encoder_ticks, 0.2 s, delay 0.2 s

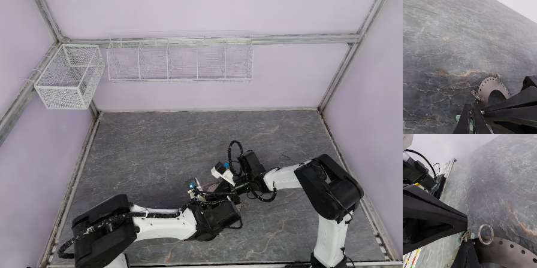R joints 30 112 50 8 -66 -19, 245 14 70, -25 91 -33, 86 6 -51, 2. L joints -68 94 48 -19 -49 -82, 237 47 86, 79 2 -61, 26 -92 30, 2. Camera -119 62 871, 64 -1 -77, -2 -100 0
2391,3320,2617,2137,1293,1837,2,1277,3115,2590,1827,1492,1120,2

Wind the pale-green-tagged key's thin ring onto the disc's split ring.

2391,3324,2622,2138,1292,1836,0,1276,3114,2590,1827,1495,1120,1
